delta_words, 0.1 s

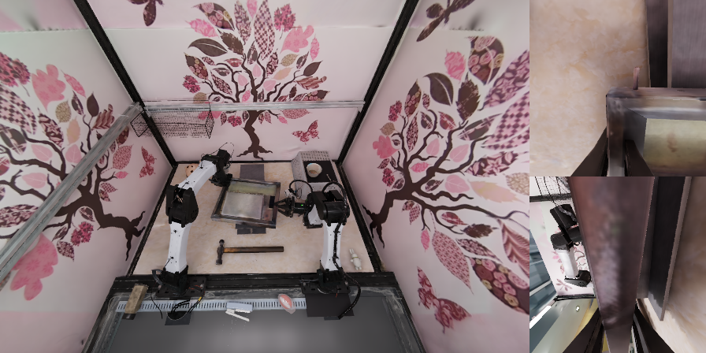R 51 800 476, -99 1 11, 0 100 -4, 33. L -232 801 611, 2 98 19, 99 1 -15, 18. Camera 899, -1 76 65, 100 1 0

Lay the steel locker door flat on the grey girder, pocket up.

R down 6 near 1 tipnear 1 ccw 1 close 33 L down 1 near 1 tipaway 0 close 18
